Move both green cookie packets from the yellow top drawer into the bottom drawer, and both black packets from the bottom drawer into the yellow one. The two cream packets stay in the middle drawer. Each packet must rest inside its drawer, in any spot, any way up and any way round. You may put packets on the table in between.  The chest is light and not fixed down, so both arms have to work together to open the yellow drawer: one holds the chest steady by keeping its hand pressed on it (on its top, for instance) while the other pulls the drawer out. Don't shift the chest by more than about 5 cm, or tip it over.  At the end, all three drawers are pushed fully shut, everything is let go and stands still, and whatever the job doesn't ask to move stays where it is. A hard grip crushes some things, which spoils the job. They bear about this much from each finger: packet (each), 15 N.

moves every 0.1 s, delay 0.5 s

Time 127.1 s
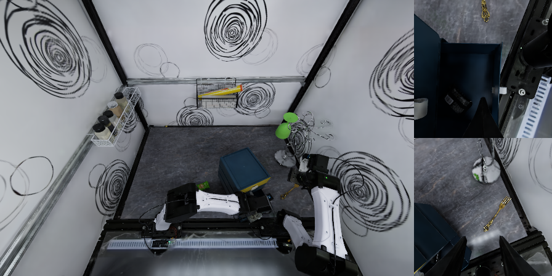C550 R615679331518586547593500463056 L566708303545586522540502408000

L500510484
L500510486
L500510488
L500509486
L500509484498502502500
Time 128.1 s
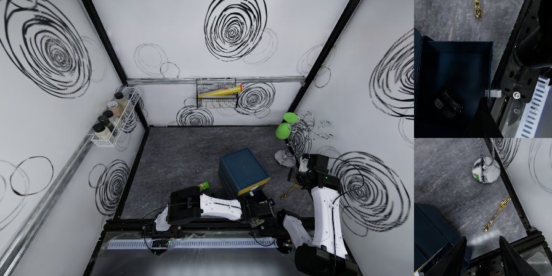C550 R615679331518586547593500463056 L568711298546586523540503408000

L496511489497503503500
L496511489497503503500
L496511489497503503500
L496510490497503503500
L496509492497502503500
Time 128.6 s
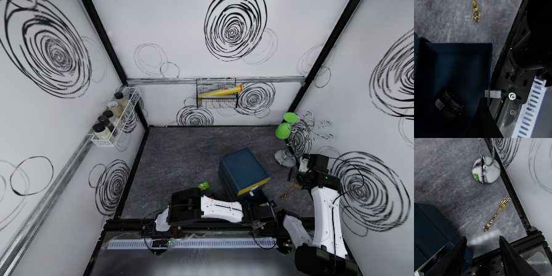C550 R615679331518587547593500463056 L569711297547585524540503409000

L496508494498502503500
L496505497
L496503500
L496503500
L496503500
L496502500
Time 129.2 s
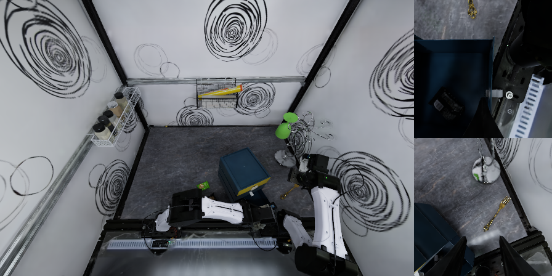C550 R615679331518587547593500463056 L569712294547586521539502408000

L496502500
L497502500
L497502500
L498501500
hold
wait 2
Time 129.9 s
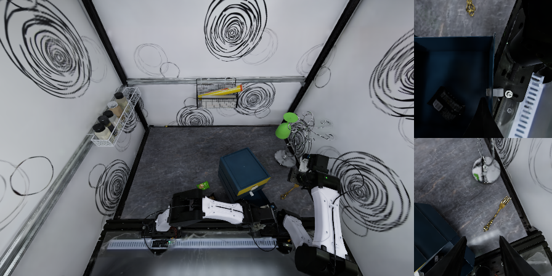C550 R615679331518587547593500463056 L569713294546586521538502408000

hold
L495500510499499505500
L490499520498499511500
L486498528502499516500
L487494533507498517500
L491490530509498512500
L491490529513498512500
L491491530515497511500
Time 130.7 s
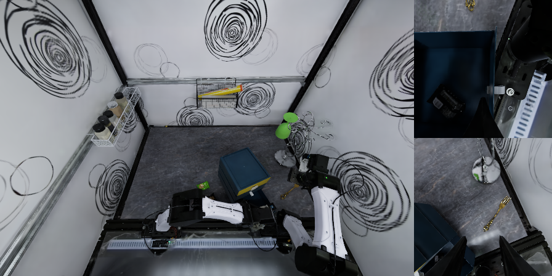C550 R615679331518587547593500463056 L567714294542589519537502407000

L493491532516497510500
L495490529515497507500
L498489527514497505500
L500488527514497504500
L502488527514497503500
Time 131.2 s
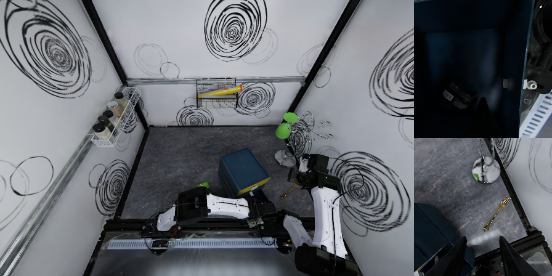C550 R615679331518587547593500463056 L561717298523595520535511407000

L502488526515497503500
L501488526515497503500
L502487523513498502500
L504486521511498500500
L506485518509498498500
